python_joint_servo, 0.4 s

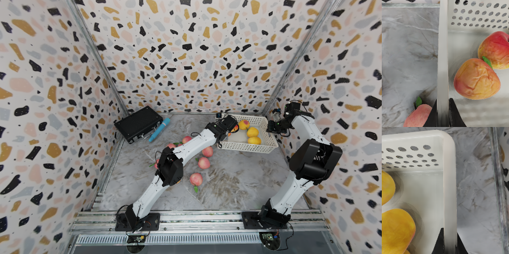R joints -20 116 104 -57 -11 -9, 454 -442 148, 41 5 -91, -13 -99 -11, 8. L joints -52 140 137 -53 -24 -40, 427 -114 152, 64 -15 -75, -10 -99 11, 9. Camera -57 65 790, 64 -2 -77, -1 -100 2
right.servo_j([-0.357, 2.017, 1.808, -0.987, -0.196, -0.164])
right.gripper.move(0.008)
left.servo_j([-0.905, 2.437, 2.389, -0.928, -0.417, -0.693])
left.gripper.move(0.009)

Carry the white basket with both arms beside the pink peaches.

right.servo_j([-0.484, 1.841, 1.471, -0.768, -0.281, -0.299])
right.gripper.move(0.000)
left.servo_j([-1.023, 2.354, 2.160, -0.804, -0.545, -0.800])
left.gripper.move(0.000)
